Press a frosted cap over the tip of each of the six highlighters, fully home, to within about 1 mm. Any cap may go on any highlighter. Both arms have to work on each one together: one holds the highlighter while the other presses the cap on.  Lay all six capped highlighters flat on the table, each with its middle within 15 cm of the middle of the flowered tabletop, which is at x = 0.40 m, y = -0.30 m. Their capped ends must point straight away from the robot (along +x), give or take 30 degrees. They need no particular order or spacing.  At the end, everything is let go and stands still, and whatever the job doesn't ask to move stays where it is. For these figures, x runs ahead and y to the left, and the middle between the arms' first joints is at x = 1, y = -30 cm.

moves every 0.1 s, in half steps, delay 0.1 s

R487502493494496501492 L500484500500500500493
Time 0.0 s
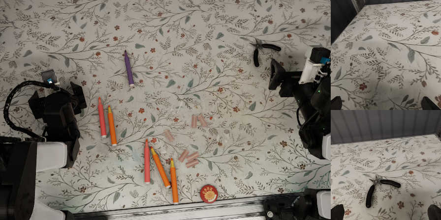C573 R583685342489533594599509509095 L420702326457544579590519538096

R473504486488494503492 L500470500500500500493
R443504469474486504487 L513462491500502498490
R413500456463478507491 L525454484503502494493
R385504442447472505487 L554464461501506488490
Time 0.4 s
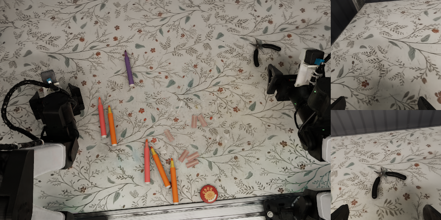C573 R578686339484541590599511513082 L421700325458546578591519538085

R370520428432468502491 L576484434495508484493
R354542407412466492487 L597498404488508479489
R349556388403466483491 L608502387484506475492
R350566376398470469487 L620506370478504472490
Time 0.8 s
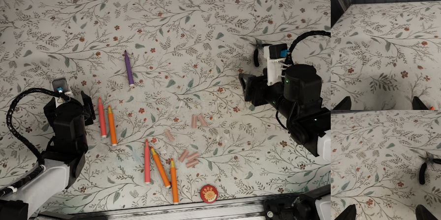C573 R552684331465562570593518531065 L436695316470549582595511528072

R357572369397472457491 L621516354472502471493
R371570370407474444487 L620528340462498475490
R383560373415476438491 L615528337460494478493
R404550383430480434487 L612514345459488482489
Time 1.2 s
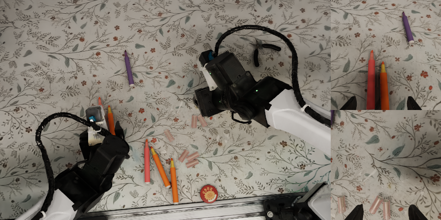C573 R521693316468591527588518544049 L465695294493562578599496512059

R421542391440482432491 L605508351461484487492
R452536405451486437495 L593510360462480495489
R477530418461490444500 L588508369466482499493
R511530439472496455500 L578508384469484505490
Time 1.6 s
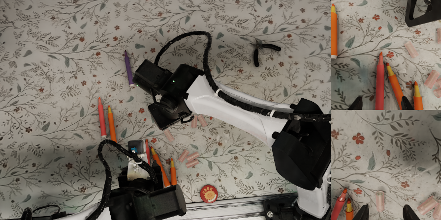C573 R499700304491600500584507553038 L491697270503577563599490507046

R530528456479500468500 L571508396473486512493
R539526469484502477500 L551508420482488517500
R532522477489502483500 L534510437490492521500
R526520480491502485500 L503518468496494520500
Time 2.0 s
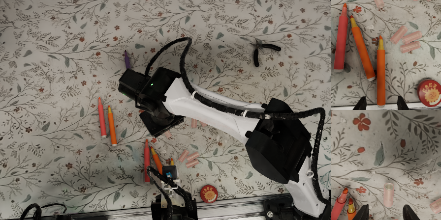C573 R498704300501600494584502554038 L509699254502585553599492510038

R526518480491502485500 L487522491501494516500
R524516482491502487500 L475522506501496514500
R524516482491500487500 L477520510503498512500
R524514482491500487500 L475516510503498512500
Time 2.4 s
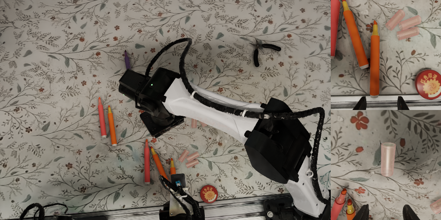C573 R498705299502600493584502554038 L511702251499586552599495511038

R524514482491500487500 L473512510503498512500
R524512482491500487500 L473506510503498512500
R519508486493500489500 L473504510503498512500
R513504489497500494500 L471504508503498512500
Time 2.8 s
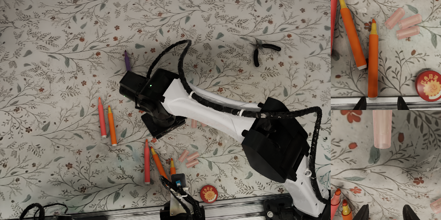C573 R500707298506599491584500554038 L512703251499586552599494511038

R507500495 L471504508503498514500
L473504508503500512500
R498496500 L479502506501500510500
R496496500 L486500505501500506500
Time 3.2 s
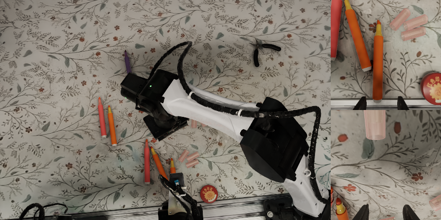C573 R502707297508599489584499554038 L509704251496585552599497512038

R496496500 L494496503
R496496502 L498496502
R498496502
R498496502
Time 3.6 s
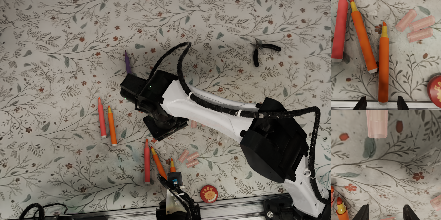C573 R501707297508599489584499554038 L508704252494585552599500512038

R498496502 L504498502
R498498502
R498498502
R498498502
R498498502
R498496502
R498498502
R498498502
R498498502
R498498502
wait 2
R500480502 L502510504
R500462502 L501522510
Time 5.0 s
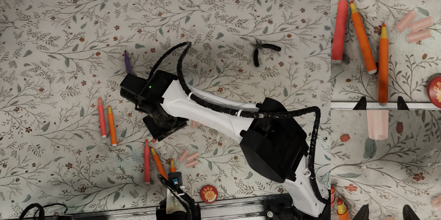C573 R501707297508599489584499554038 L508704252494585552599499512038

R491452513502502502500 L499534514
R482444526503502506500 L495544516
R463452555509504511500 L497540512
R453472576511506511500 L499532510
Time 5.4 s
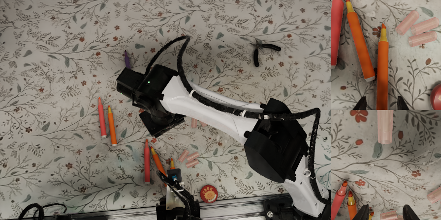C573 R498701299504600492584501554038 L508708254494585552599499512038

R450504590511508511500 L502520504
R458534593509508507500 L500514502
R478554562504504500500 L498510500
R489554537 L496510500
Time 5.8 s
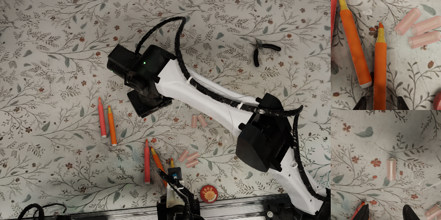C573 R488698312495600499586505550038 L508710255496585552599498512038

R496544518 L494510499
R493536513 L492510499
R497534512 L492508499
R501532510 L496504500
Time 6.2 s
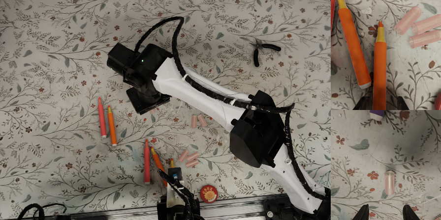C573 R487702314494600499587505550038 L508711255495585552599499512038

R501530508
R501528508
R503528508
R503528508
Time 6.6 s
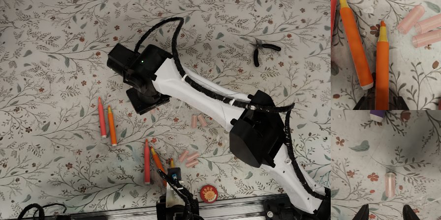C573 R487702314494600499587505550038 L508712255494585552599499512038

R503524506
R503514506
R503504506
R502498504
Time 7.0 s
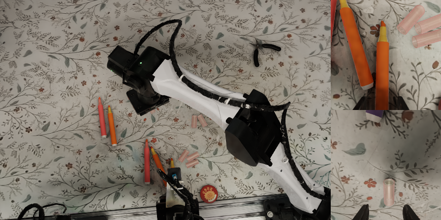C573 R487706315496600499586504551038 L508712255494585552599499512038

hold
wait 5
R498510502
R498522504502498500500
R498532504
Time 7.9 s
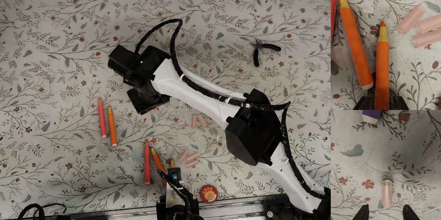C573 R488706316496600499586504551038 L508712255494585552599499512038

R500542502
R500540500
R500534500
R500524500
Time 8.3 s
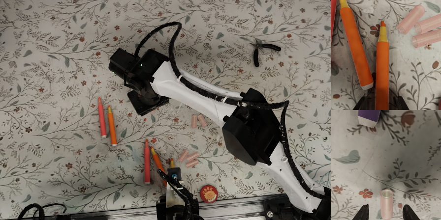C573 R487710316496600500586504551038 L508712255494585552599499512038

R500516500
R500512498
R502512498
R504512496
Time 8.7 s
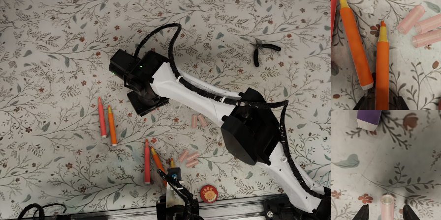C573 R487711316495600500586504551038 L508712255494585552599499512038

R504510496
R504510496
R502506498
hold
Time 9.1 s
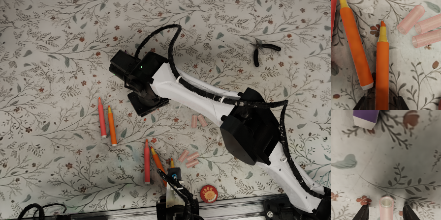C573 R487712316496600500586504551038 L508712255494585552599499512038

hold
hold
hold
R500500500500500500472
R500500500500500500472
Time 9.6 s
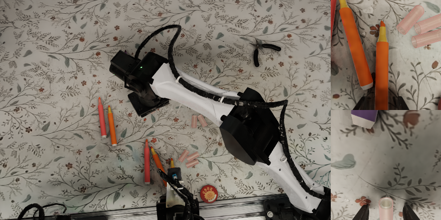C573 R487713316496600500586504551031 L508712255494585552599499512038

R500500500500500500486
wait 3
R500500500500500500506
hold
R500474500500500500490 L498500500500498500471
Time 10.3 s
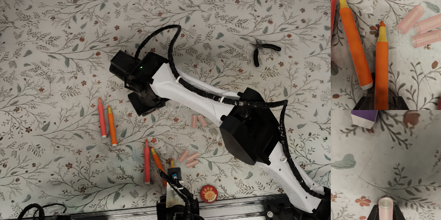C573 R487713316496600500586504551014 L508712255494585552599499512038

R500448498 L498500500500498500471
R500432500502502502490 L498500500500498500486
R502426502503504506490
R513436507509520517490 L498474500500498500486
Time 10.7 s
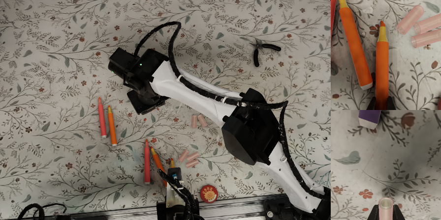C573 R487709316496600500586504551014 L508712255494585552599499512014

R521434512515534531490 L498450500500500500486
R526420526526554552490 L496436504496500502487
R510404549538570576490 L491430509494502499490
R496398566542582598490 L473438536474512502490
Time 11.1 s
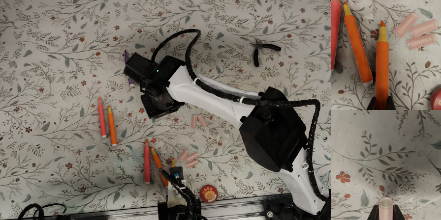C573 R497708313492600503592507538014 L508706256494585552599500512014

R489400575542588612490 L457450556455522504490
R485398581539588624490 L440454583441544491490
R482390587536586634490 L436458589436570476490
R478376586534576638490 L440460593456596456490
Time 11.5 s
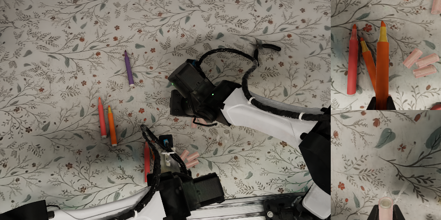C573 R508705317462588528592539500014 L500697270496593536600500510014

R479362584532566639490 L454460590481614440490
R473354576531552631490 L475462584512616435490
R472350564531540623490 L490454589538612433490
R460356543531526601490 L513452579547592442490
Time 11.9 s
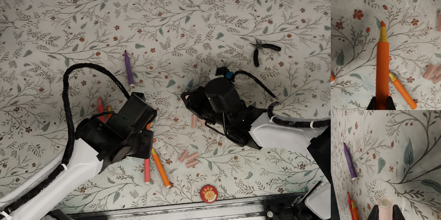C573 R513702324440561552558578476014 L484693288524595519596480480014

R456376520527516577490 L535452563550576454490
R457398506523508554490 L551458541539556465490
R460412498521504538490 L548470528528538474490
R472428502516502527490 L538478519518524479490
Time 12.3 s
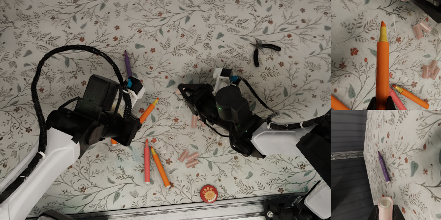C573 R510693326431538562531592477014 L483690296545587522581470450014

R483442507514502521490 L531478517516516483490
R489448509513502517490 L527474516514512483490
R489450509513502517490 L525474516514510483490
R489452509513502515490 L525474516514508483490
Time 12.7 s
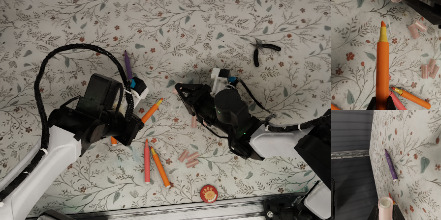C573 R508691325430535563527594478014 L484690297547586521578470445014

R487452507513500515490 L525474516513508485490
R489456507511500513490 L521478514511506487490
R490464505509500511490 L515482509509504491490
R492472503507500509490 L510486505507502493490
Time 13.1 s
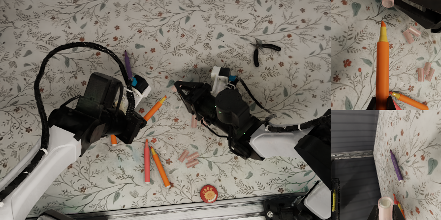C573 R508689326430531564524595481014 L486688298552583522575469442014

R494478501505500507490 L504490502
R496484502 L500494500
R498490502 L498496498
R500494502 L496500498
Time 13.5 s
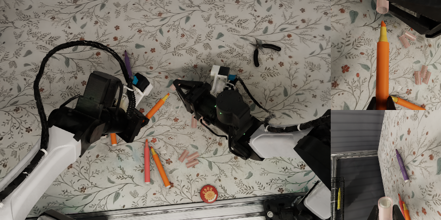C573 R507687326429527565521596483014 L488687299554581524574468441014

R500494502 L496502498
R500494502 L496504496
R500494502 L496506496
R500496502 L496506496
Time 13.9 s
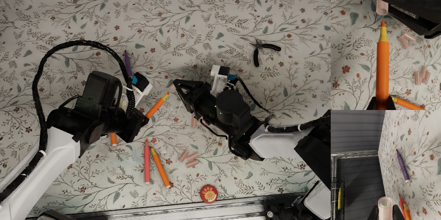C573 R507686326429527565521596483014 L488686299554580525574468440014

L498506498
L498504498
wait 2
R498504498498500498490 L496504502498498504490
R497510494496498496490 L494504503
R493512489497498494490 L494504503
R489512485497500494490 L496504502
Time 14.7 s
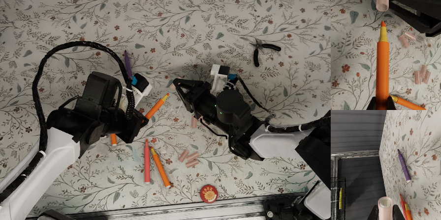C573 R507685326429526565520596483014 L487687299554580524574468441014

R487512483499498494490 L496504502
R489510483 L496504502
R489510483 L498504502
R486510479
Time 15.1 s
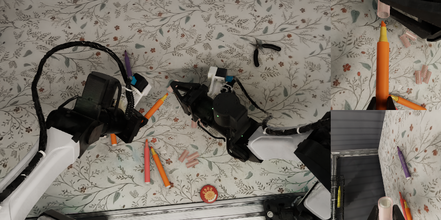C573 R505686324429527565521596484014 L487687299554581524574468441014

R480510472 L502500504502500502490
R477510470498494496490 L503496508
R468508457496488498490 L512484521510502495490
R459508446494480499490 L521472534519502490490
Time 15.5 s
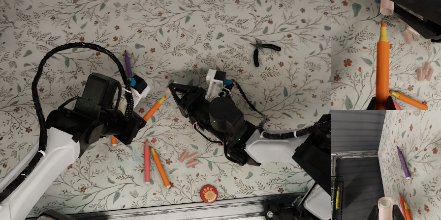C573 R503685322430527567522596485014 L486688298551583523576469443014

R448512427492470499490 L533448555532504483490
R449518421490466499490 L540430570540504479490
R448522411488458499490 L549408581548506474490
R437524390486448499490 L558386595559506469490
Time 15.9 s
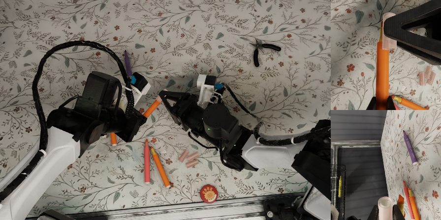C573 R498683317425525561521597487014 L486688300552582526576471442014

R432524380486442499490 L561374602563508467490
R429524369484438501490 L563364610569508464490
R429524371484438501490 L563364610569506464490
R445532391484448497490 L560370596563508465490
R473544423485462491490 L554384575551508470490
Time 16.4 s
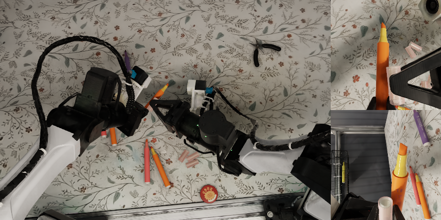C573 R492681310418521553518598489014 L487685305553578533575474440014

R471546421485460489490 L552386573551508470490
R471546421485460489490 L552386571551508470490
R471546421485460489490 L552386571551508470490
R471546421485460489490 L552386571551508470490
R471546421485460489490 L552388571549508470490
R493548461487480487490 L536424543530506479490
R516548503489500485490 L523462516513506487490
R532548527491510485490 L512482497501504494490
R548548548493522483490 L502502476490504499490
R555548555493526483490 L497510466484504501490
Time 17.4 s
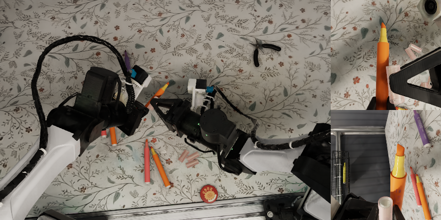C573 R493681311418521554518598489014 L487685305553578533575474440014

R559548557493528483490 L494518457480504502490
R556544549495520484490 L497512464484504501490
R550540543495514486490 L503508470488504499490
R549538540495508488490 L504502478492504499490
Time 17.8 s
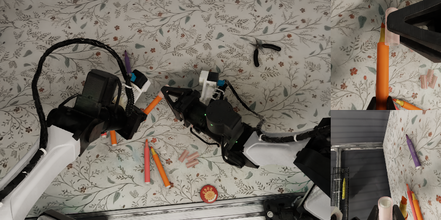C573 R500682320426523563519597486014 L486687302552581528576472442014

R545536536495502488490 L506500482494504497490
R530536519495498490490 L505500484494504497490
R516534501493496489490 L507498487496504498490
R505534488493494489490 L505498488
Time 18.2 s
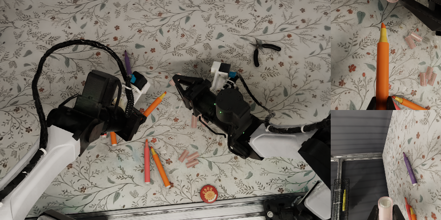C573 R507682328430523568519597486014 L486688300551582526576471442014

R503534488493494489490 L503496492
R503532490495496490490 L502496496
R503530490495496492490 L502496498
R505528492497496492490 L502496500
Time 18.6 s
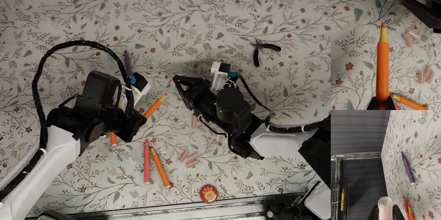C573 R507683327429525566520597485014 L486688299552582524575469442014

R505524492497498494490
R505522492497498494490
R503520494
R504514498
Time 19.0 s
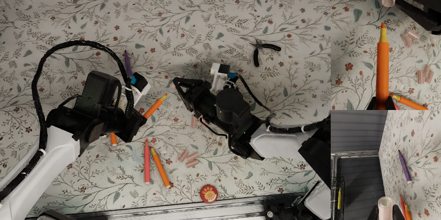C573 R507685326429527565523596485014 L486687299552582524575469442014

R502508500
hold
hold
hold
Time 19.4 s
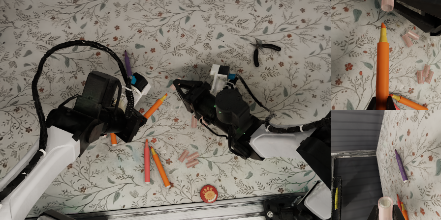C573 R507686326429529565524596484014 L486687299552582524575469441014

R494504497
R488510495
R490508497
R490498497
R492486501503502506490
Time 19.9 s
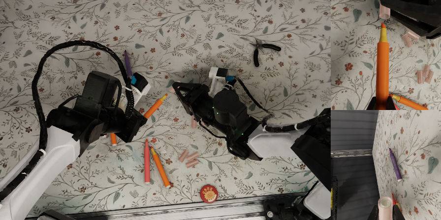C573 R506690325429532563526595482014 L486687299552582524575469441014

R494482503505502507490
R494482503505502507490
R494482503505502507490
R496484504503502506490
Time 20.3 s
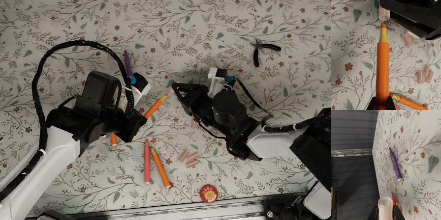C573 R506690325429531563526595482014 L486687299552582524575469441014

R498488504502502504490
R500492504
R500494502
R498494502
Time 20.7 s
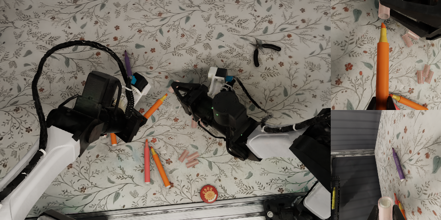C573 R506689325429529564524596483014 L486687299552582524575469441014

R498494502
R498496502
R498496502
R498496502
R498496502
R498496502
R498496502
R498496500
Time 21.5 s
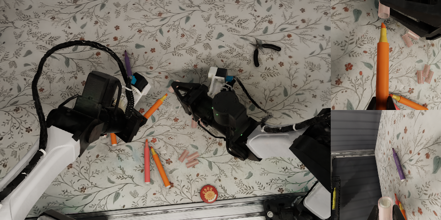C573 R506688325429529564524596483014 L486687299552582524575469441014

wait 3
R496498496
R493498493 L498500502
R489498489
R489500487502500500490
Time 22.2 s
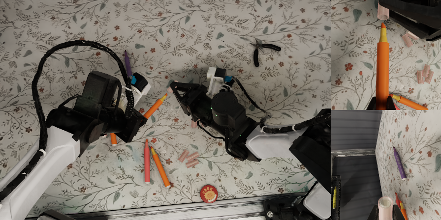C573 R505688325429529564524596484014 L486687299552582524575469441014

R489500485
R486500481
R480500474502496500490 L502498502
R476498472502494502490 L504498502502500498490
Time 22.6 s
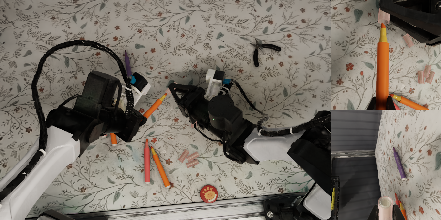C573 R504688323431529566525596484014 L486687300552582525575470442014

R469498463500488502490 L507488513507500495490
R456498448498480504490 L512480523513500493490
R440496424497466506490 L524460542525500486490
R424496403495454508490 L535438563536502481490
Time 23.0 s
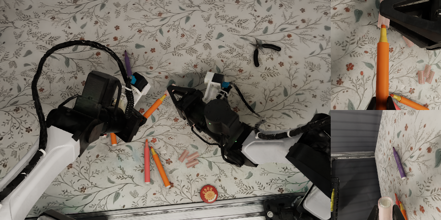C573 R503688322433529568524596483014 L486687299552582525575470441014

R410494378495440508490 L543414582548502476490
R406498361493430505490 L554392599559502469490
R412504362494428501490 L555384601561502467490
R409504351494424503490 L559372608565502466490
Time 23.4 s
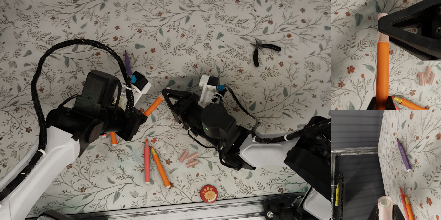C573 R500687319430527566521596483014 L486687300553581526575471440014

R408504353494424503490 L559374608565502466490
R410504354494424503490 L559374608565502466490
R410504354494424503490 L559374608565502466490
R410504354494424503490 L559374608565502466490
R410504354494424503490 L559374608565502466490
R410504354494424503490 L559374608565502466490
R410504354494424503490 L559374608565502466490
R410504354494424503490 L559374608565502466490
R433506394496444500490 L543412580546502474490
R454508432498464498490 L527448553527500484490
R477510464501482494524 L514476523511498491490
R500512496503498492524 L499504494494498499490
R502512498503500492518 L499506492494498499490
R517510516503508492500 L496514482490498501490
R534506499501506494500 L495512484490498501490
